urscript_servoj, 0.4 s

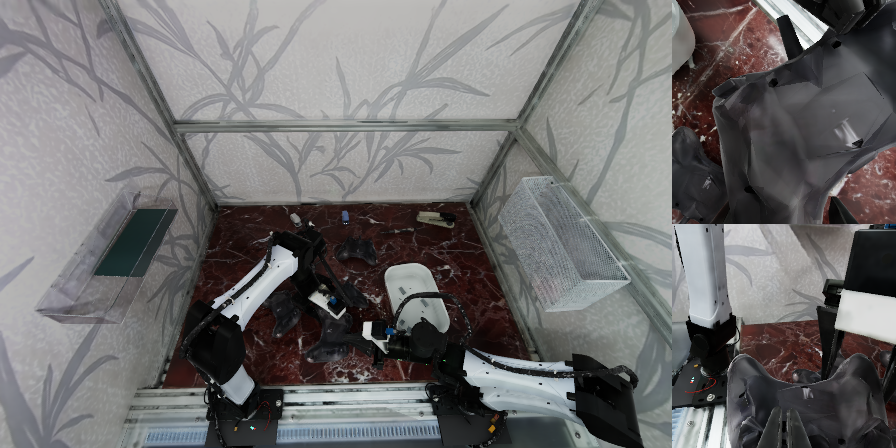R joints 64 60 18 35 -15 -3, 112 28 208, 19 98 -11, 98 -19 1, 2. L joints -30 97 84 -84 31 104, 197 86 174, -35 -40 -85, -73 68 -2, 52. Camera -82 64 912, 62 -2 -79, -2 -100 0
servoj([1.1112, 1.0513, 0.3212, 0.6093, -0.2650, -0.0492]) # right
rq_move(250) # right
servoj([-0.5186, 1.6945, 1.4705, -1.4619, 0.5481, 1.8212]) # left
rq_move(112) # left

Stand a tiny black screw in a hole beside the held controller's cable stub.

servoj([1.1106, 1.0618, 0.3148, 0.6066, -0.2660, -0.0445]) # right
rq_move(255) # right
servoj([-0.5186, 1.6945, 1.4705, -1.4619, 0.5508, 1.8212]) # left
rq_move(224) # left
